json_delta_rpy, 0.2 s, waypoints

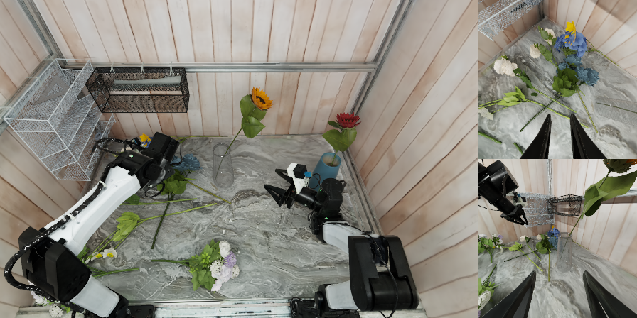R 345 -168 226, 58 82 -1, 82 -58 -1, 70. L 374 211 234, 56 27 -79, 57 -81 13, 26. Camera -117 -42 901, 63 -2 -77, -3 -100 0

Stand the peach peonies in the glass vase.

{"right": {"position": {"x": -0.1, "y": 0.0, "z": 0.1}, "rotation": {"roll": 0.0, "pitch": -0.1, "yaw": 0.0}}, "left": {"position": {"x": -12.4, "y": 16.3, "z": -20.8}, "rotation": {"roll": -1.9, "pitch": 8.4, "yaw": 13.5}, "grip": 0.27}}
